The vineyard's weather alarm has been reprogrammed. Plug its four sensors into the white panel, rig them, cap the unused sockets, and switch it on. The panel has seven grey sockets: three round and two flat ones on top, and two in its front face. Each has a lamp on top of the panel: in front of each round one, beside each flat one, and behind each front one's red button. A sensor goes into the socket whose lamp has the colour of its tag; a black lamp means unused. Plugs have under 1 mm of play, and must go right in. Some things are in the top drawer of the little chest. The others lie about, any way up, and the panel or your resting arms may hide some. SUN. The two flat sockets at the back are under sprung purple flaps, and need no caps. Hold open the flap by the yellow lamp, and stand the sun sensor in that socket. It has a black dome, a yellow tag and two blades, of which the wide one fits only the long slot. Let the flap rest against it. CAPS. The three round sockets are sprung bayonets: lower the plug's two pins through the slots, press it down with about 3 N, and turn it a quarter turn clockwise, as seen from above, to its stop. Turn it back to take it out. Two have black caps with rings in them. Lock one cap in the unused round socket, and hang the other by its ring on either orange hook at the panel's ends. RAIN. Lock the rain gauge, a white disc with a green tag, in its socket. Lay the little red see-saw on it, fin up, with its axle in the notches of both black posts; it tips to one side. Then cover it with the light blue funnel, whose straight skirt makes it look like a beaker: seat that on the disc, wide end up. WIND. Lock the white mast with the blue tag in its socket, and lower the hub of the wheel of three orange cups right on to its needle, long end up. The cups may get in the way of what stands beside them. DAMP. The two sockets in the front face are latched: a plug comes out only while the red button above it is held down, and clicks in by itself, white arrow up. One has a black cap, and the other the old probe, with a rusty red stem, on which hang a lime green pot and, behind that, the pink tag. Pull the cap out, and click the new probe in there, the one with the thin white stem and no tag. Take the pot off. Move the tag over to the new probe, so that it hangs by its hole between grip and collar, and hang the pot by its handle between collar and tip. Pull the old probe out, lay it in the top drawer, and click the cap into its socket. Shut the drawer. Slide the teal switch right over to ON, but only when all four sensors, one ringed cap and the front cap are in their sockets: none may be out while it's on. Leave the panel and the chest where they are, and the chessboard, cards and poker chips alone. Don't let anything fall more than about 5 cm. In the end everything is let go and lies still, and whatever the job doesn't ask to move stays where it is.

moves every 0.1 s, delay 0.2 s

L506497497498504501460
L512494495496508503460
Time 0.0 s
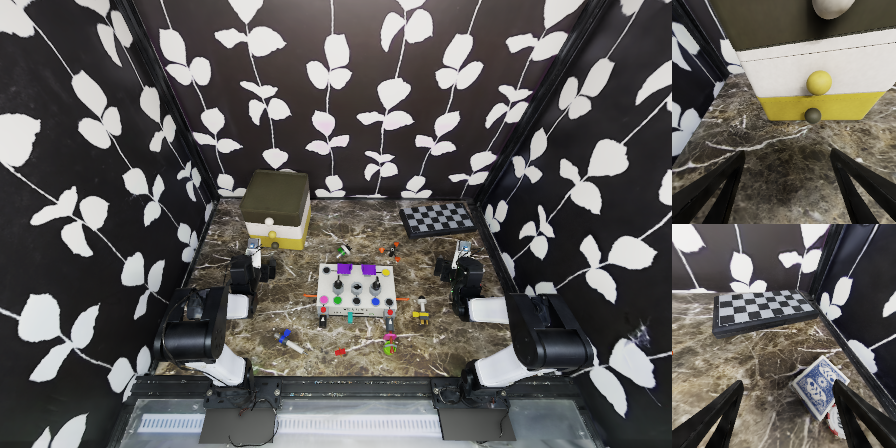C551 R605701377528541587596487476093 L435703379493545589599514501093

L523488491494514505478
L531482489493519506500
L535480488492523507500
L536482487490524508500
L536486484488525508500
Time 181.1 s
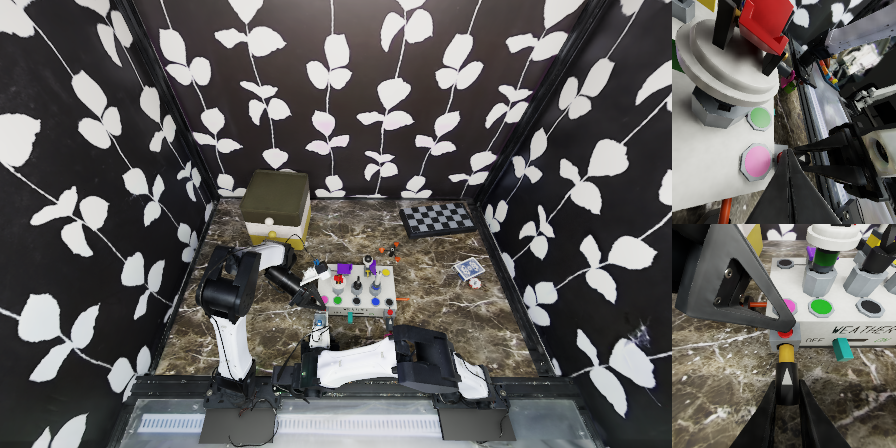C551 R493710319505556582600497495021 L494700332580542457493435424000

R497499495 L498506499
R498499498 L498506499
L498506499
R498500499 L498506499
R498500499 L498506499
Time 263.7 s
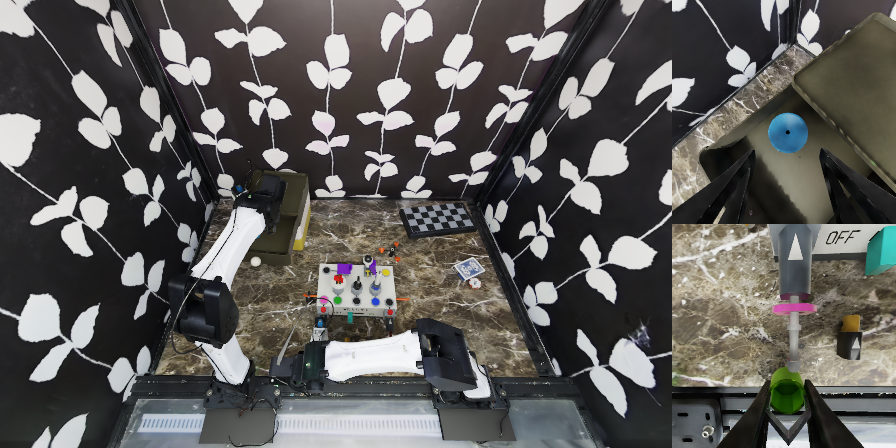C551 R490712298498594534600503497033 L438666384455577545571501570071

R508511509499499495490 L500502501
R508510509499499495490 L500502500
R508510511500499495490
R509509511500500495490
R509509509500500495490
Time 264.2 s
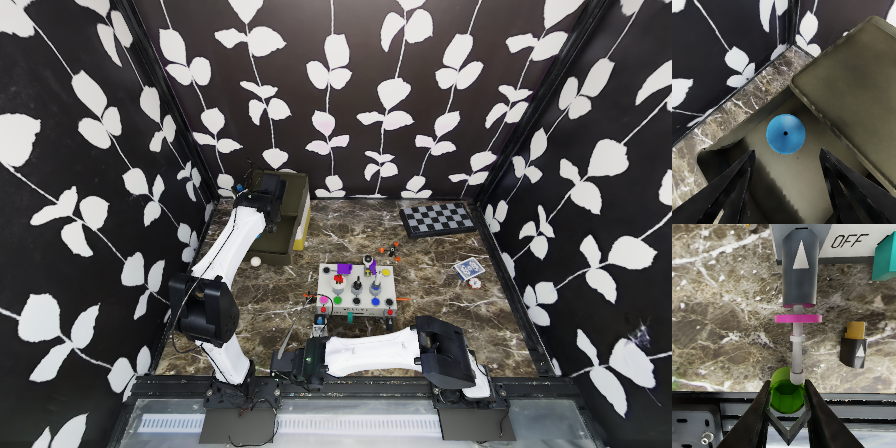C551 R490713300498594533600503498033 L438666385455577545571500570071

R508509504500499495490
R507509502500499495490
R507509501500499495490
R507509501500499495490
R507508501500499496490
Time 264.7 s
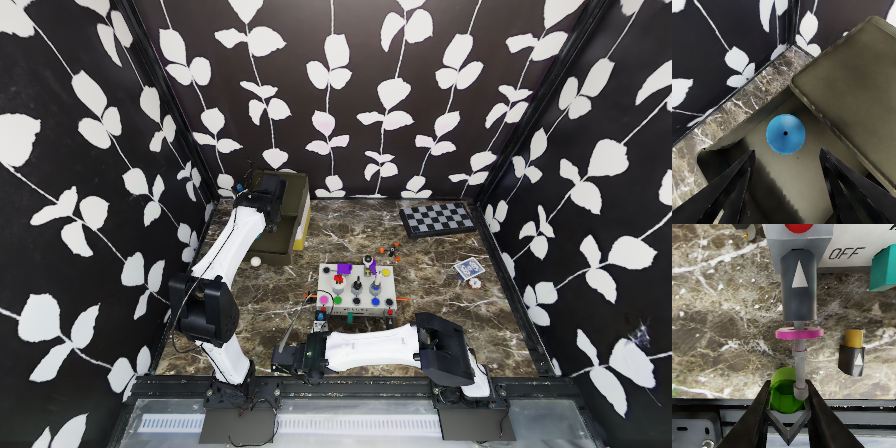C551 R490713303498594533600503497033 L438666385455577545571500570071

R507506501500500496490
R505503501
R502501501
hold
R499498501
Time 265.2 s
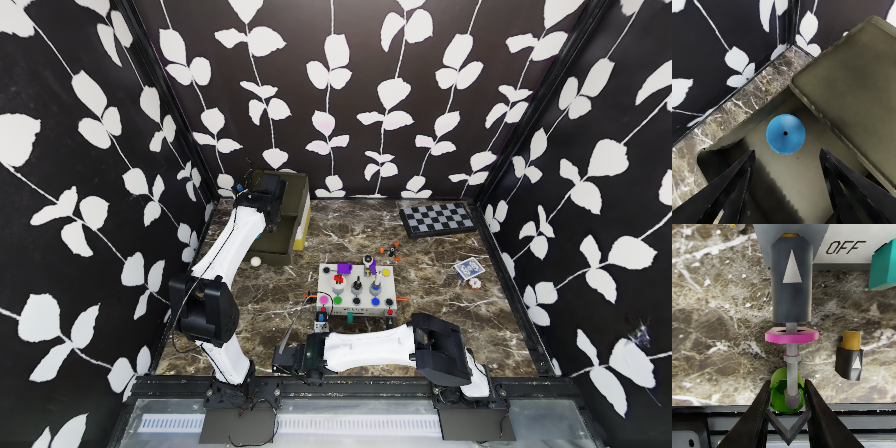C551 R492715303502594533600499498033 L438666385455577545571500570071

R499497501
R498497501
R498497500
R497497500
R497498500
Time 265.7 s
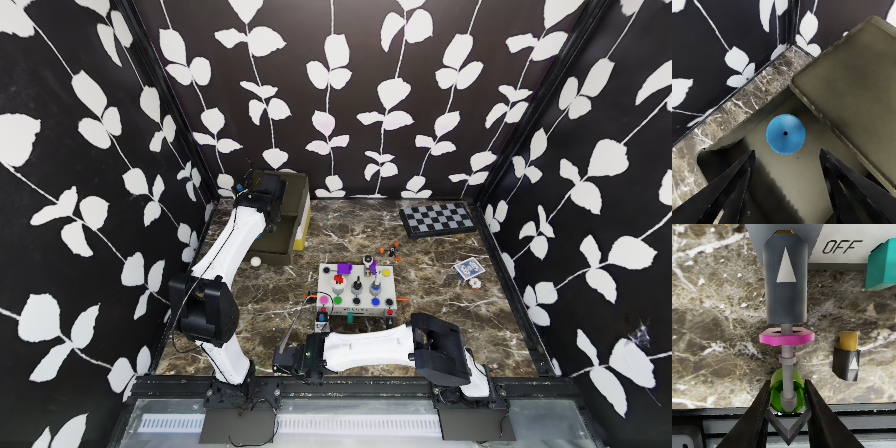C551 R493716303503594533600498497033 L438666385455577545571500570071

R498498500
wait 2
R500499502
R500499504
R500499506
R501499508
R500498509
R500498510
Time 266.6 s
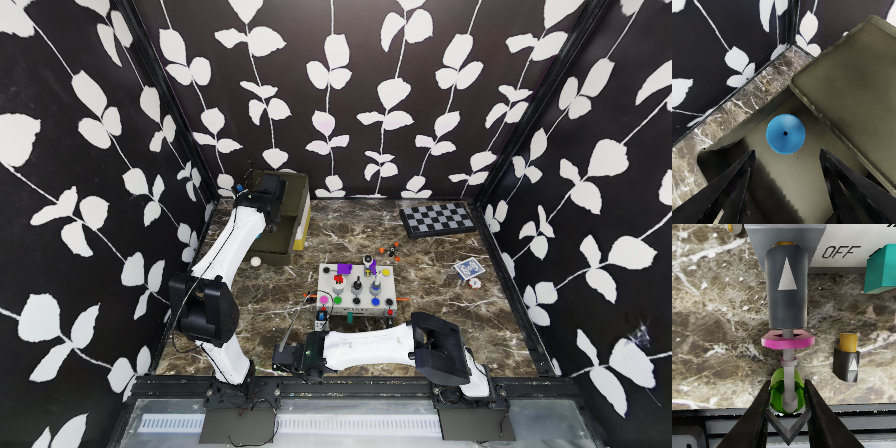C551 R493715304503594533600498497033 L438666385455577545571500570071

R499498507
R498498507
R498498508
R497498507
R497498508
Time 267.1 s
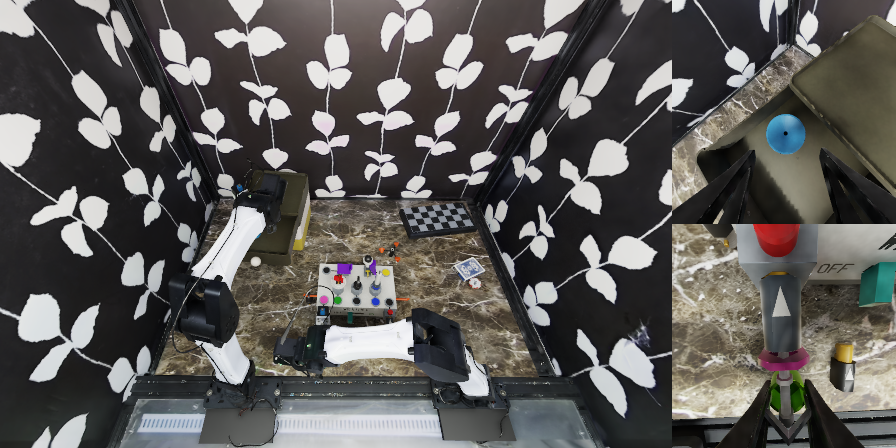C551 R493715307504594533600497496033 L438666385455577545571500570071

R496497508
R496497506
R496498504
R496498502
R495500501501498503490
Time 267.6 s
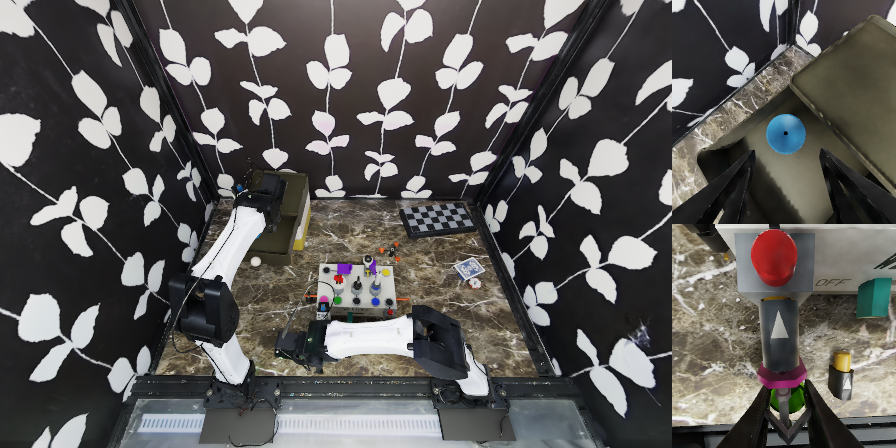C551 R494715310504594533600497496033 L438666385455577545571500570071

R495503501501499503490
R496505501
R499507500
R501507500
R502507499
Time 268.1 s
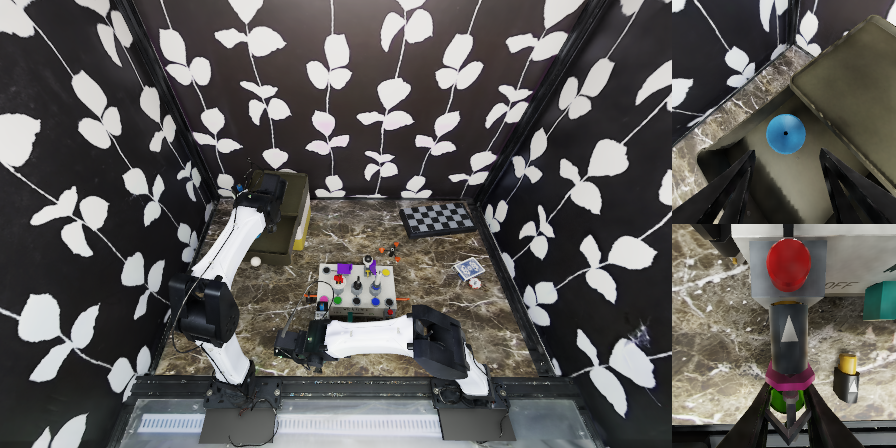C551 R492715310502594534600499497033 L438666385455577545571500570071

R502505499
R502505499
R503505499
R503505499
R502504499
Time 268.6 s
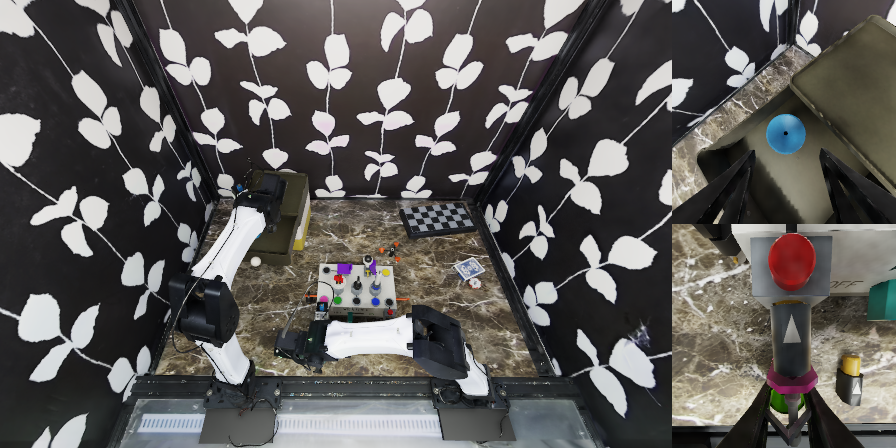C551 R492716310501594534600500497033 L438666385455577545571500570071

hold
hold
hold
hold
hold
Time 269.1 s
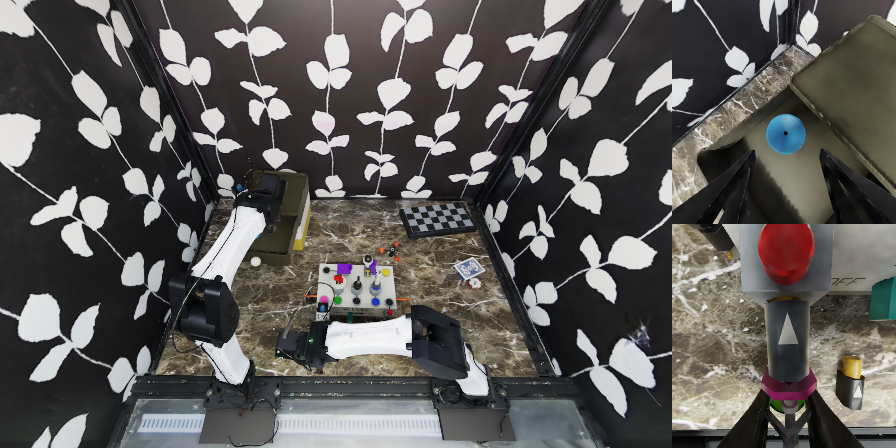C551 R493717310501594534600500497033 L438666385455577545571500570071

L496506506502501500500
L494510512
L494512513503501499500
L495512513
L497512511
L497512510
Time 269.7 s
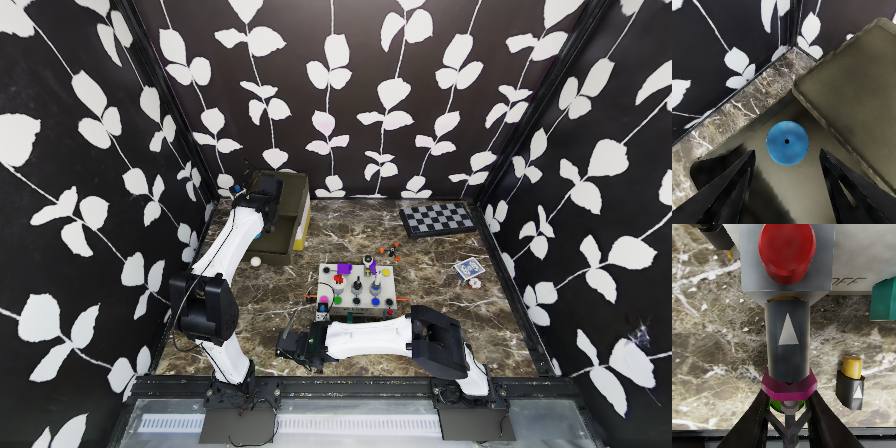C551 R493717310501594534600500497033 L436668387454576546570499571071

L497511509
L498510507500502500500
L498510506
L498511504499502501500
L497511503498501501500
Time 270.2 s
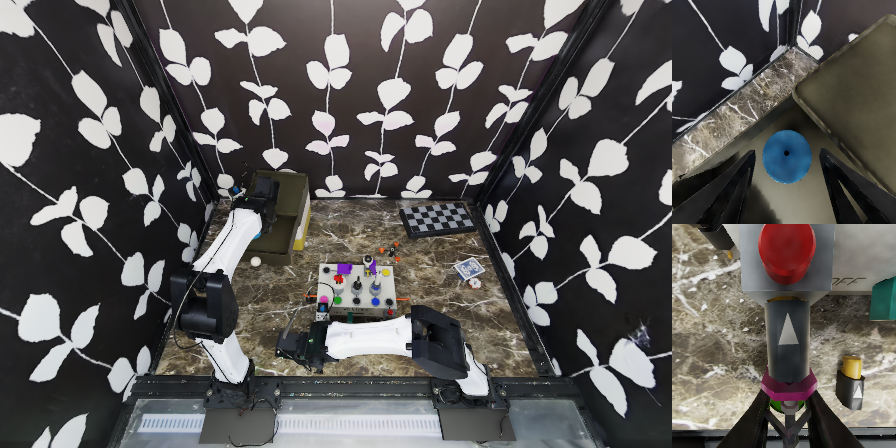C551 R493717310501594534600500497033 L434672389455576546570498571071

L499509502
L500506502
L501503502
L500502501
L501502501
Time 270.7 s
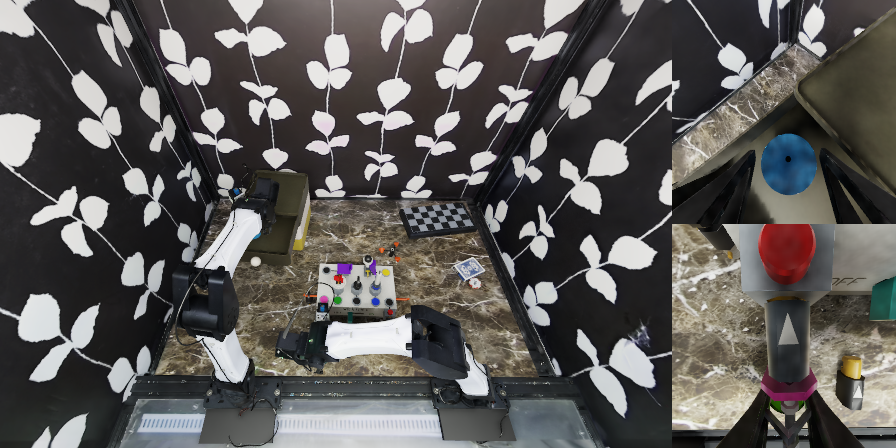C551 R493717310501594534600500497033 L433674389455577545570500571071

L500502501
L501502501500501500473
L500502501500501500473
L500501501500501500485
L500501500500501500491
L500501500500500499491
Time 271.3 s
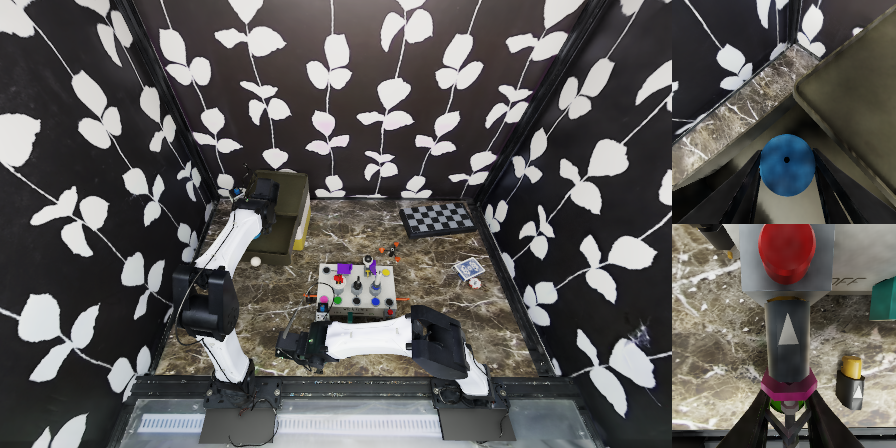C551 R493717310501594534600500497033 L433674390455577545571500570054

L500501499500500499491
hold
hold
L501501498
L501501498
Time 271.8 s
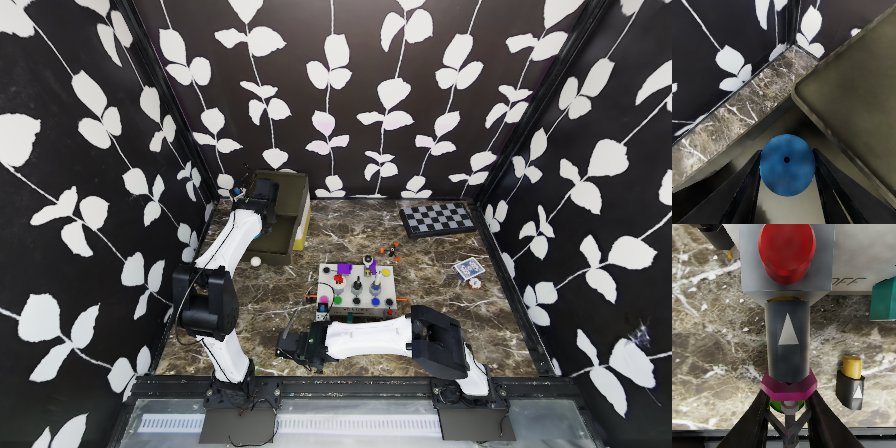C551 R493717310501594534600500497033 L433674390455576546571500570053

L501501498
L501501498
L501501498
L501501498
L501501498
L500501498
L500501498
L500501498
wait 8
R500500500500500499518
R500500500500500499518
R500500500500500500513
hold
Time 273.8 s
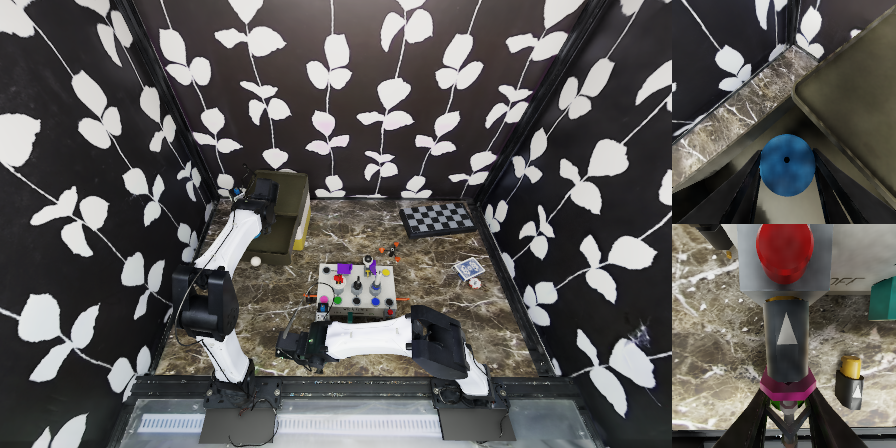C551 R493717310502594534600499497043 L433674390455576546571499570053

R498500501
R498500501
R501493497500500499500
R504485492499500498500
R500473489500500499500
R495462487500499502500
R493453483500499503500
R497448481
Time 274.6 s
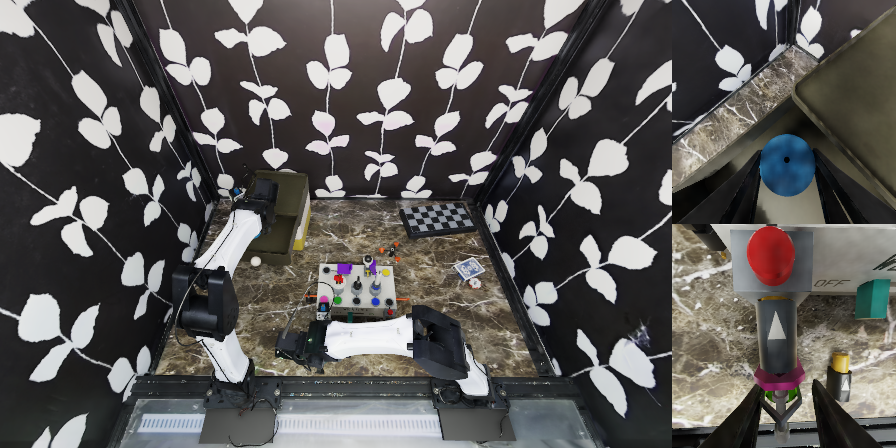C551 R494714309505594533600496497050 L433674390455576546571499570053

R501452484
R511453489502499502500
R520454495504496502500
R530460507508492504500
R536469516511488506500
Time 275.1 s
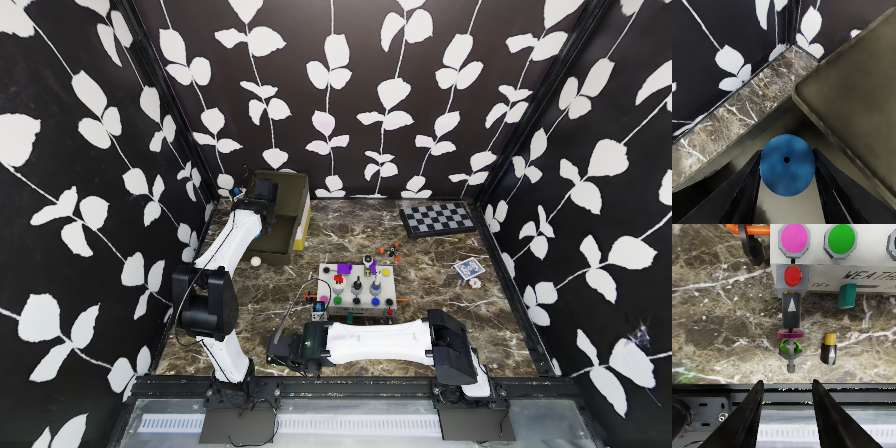C551 R492700304501594534600499500050 L433674390455576546571499570053

R532480519511488505500
R524484523512486507500 L500494500
R520484528513485509500 L500487500
R517486525512486509500 L501485500
R517482525513485510500 L511476497501502500490
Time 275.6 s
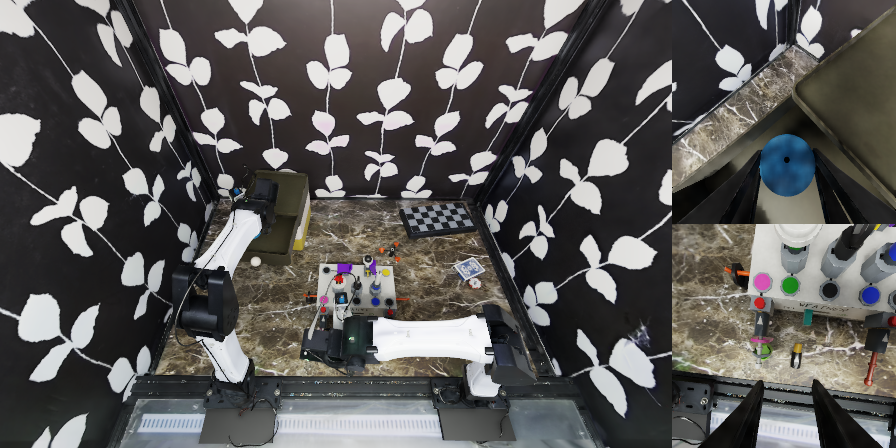C551 R507691308493590543599502512050 L433674390455577546571500570053

R516480526514483511500 L520467495504503501490
R515484523512485509500 L522464497506503501490
R514482523512485509500 L527459496508503501490
R510482522513485509500 L527455494510503501490
R515484522513484509500 L530452491511503501490
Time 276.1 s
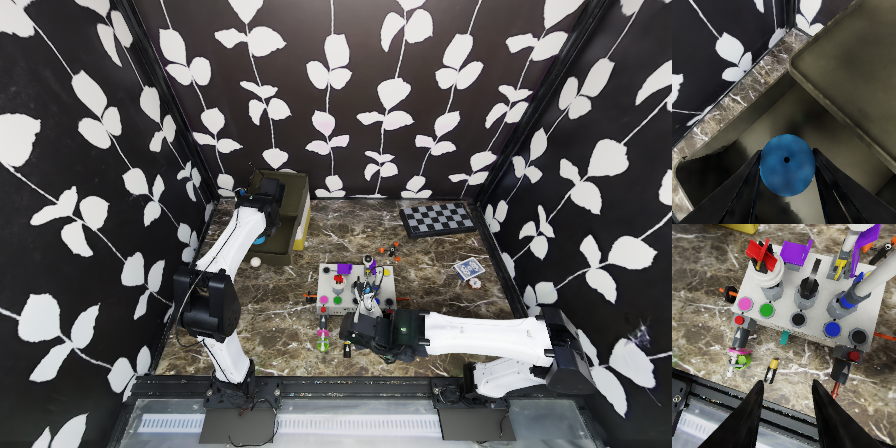C551 R520687317479583551596506529050 L439673384458581540574506567053

R506486515509487508500 L520457495512501501490
R504484515509486508500 L519458495512500502490
R505485515509484508500 L520459494511500502490
R514486517510483509500 L526456492511501502490
R506485512508485508500 L520460496512501502490
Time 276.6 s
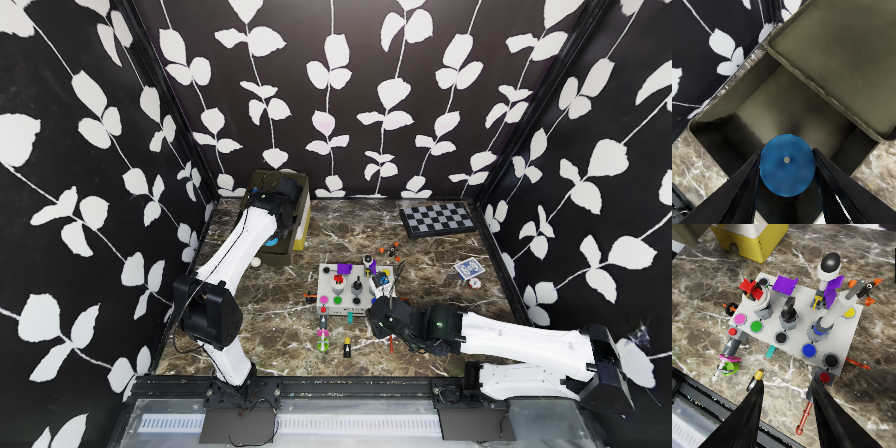C551 R529684325468576557591507541050 L451666378462582542578505562053

R503482511510483509500 L519464495512500502490
R504483513511481509500 L521468492511500502490
R512485516511481509500 L525466491511501502490
R513480517513479510500 L532469490512503501490
R510477516515476510500 L532476489511502501490
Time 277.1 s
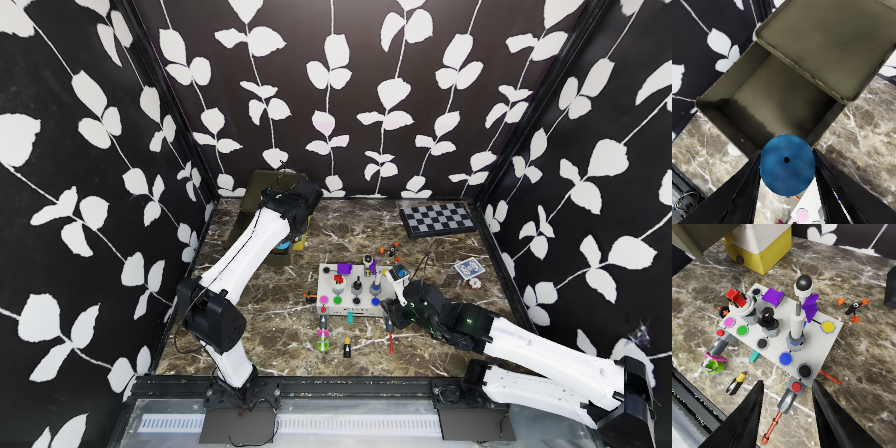C551 R540682332459569559586507551050 L462660371464582544582505557053

R508479514515475510500 L529481490511501501490
R506478512515474510500 L531486491511501500490
R505477511516472510500 L532490493511501500490
R506476511517472510500 L533494493511502500490
R502478511517473509500 L534501493510502500490
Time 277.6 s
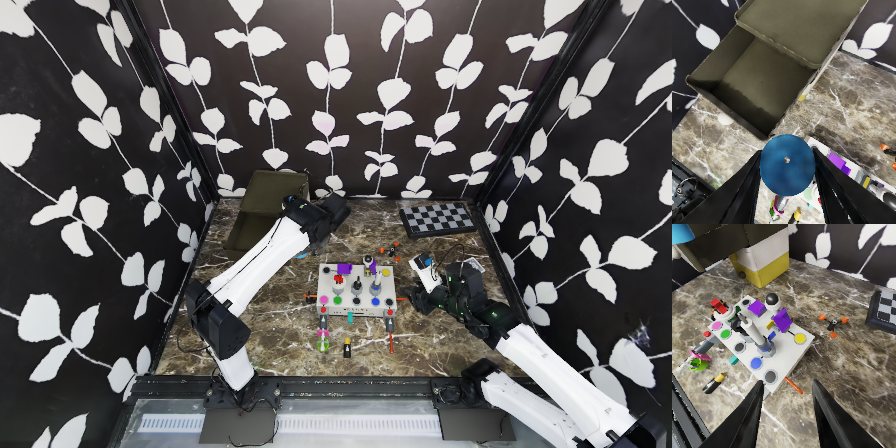C551 R553679341447560560578507562050 L476658361467582548586505551053

R498480511517473509500 L534507494509502501490
R496478512517474509500 L535511494509502501490
R493474509517479508500 L526506501509500500490
R482476511516484507500 L525505502510500500490
R473478511516487506500 L525502504510500499490
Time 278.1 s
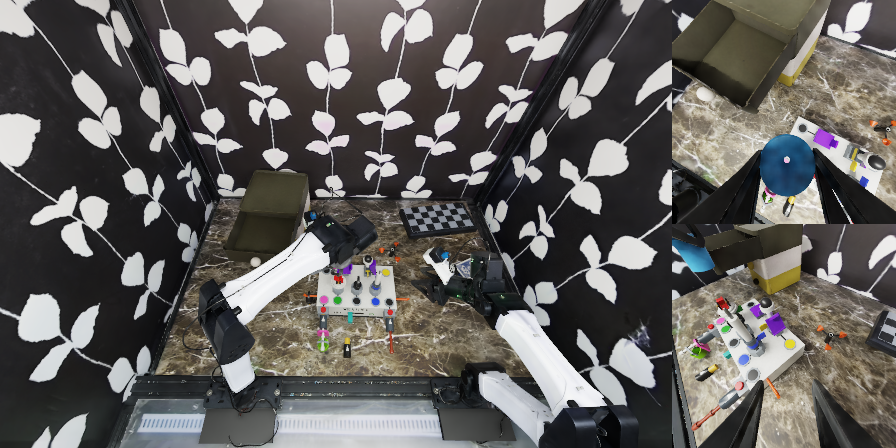C551 R561680348433552553566508575050 L489663353470581550589505544053

R470485514512490505500 L527503504510501499490
R474490514509493505500 L527503504510502499490
R480492513508496504500 L523501506510501499490
R485492512507497504500 L519499507510501499490
R489492508506498504500 L516499509509500499490
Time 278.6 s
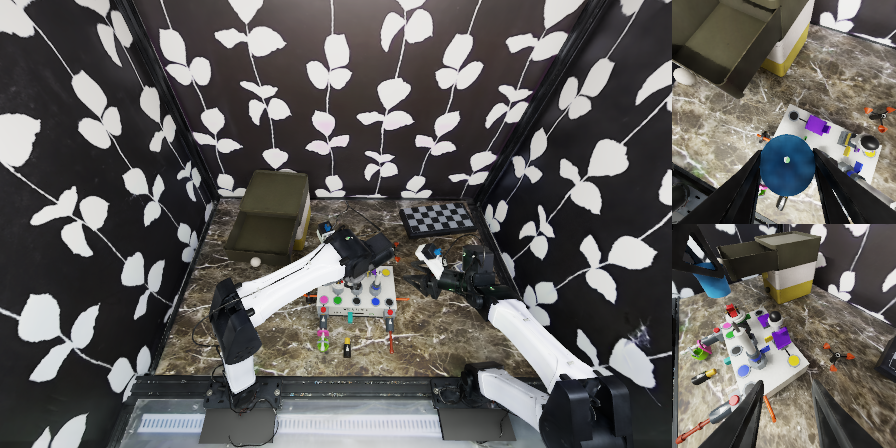C551 R554678352426546549557502582050 L497667348472581552591504542053

R492492505505498504500 L514499510509500499490
R493492502504498503500 L513500511509500499490
R494492501504497503500 L513501511509501499490
R494493500503497503500 L514501510509501499490
R494493500503497503500 L513499511509501499490
